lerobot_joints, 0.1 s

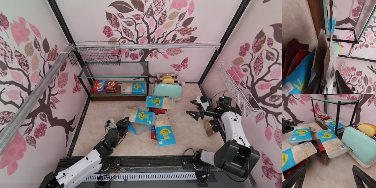R joints -25 72 60 -58 -70 -70, 281 -265 250, 51 80 -32, 84 -54 0, 92. L joints -41 36 8 16 -17 -97, 243 156 162, 89 -40 -20, 20 -4 98, 26. Camera -123 61 883, 64 0 -77, -2 -100 -1
{"right_j1.pos": -25.2, "right_j2.pos": 72.5, "right_j3.pos": 59.8, "right_j4.pos": -58.4, "right_j5.pos": -69.7, "right_j6.pos": -69.6, "right_grip.pos": 100, "left_j1.pos": -41.2, "left_j2.pos": 36.2, "left_j3.pos": 8.3, "left_j4.pos": 15.6, "left_j5.pos": -16.9, "left_j6.pos": -96.5, "left_grip.pos": 28}

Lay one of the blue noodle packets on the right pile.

{"right_j1.pos": -25.2, "right_j2.pos": 72.5, "right_j3.pos": 59.8, "right_j4.pos": -58.4, "right_j5.pos": -69.7, "right_j6.pos": -69.6, "right_grip.pos": 100, "left_j1.pos": -41.2, "left_j2.pos": 34.2, "left_j3.pos": 9.8, "left_j4.pos": 12.0, "left_j5.pos": -16.9, "left_j6.pos": -96.6, "left_grip.pos": 24}
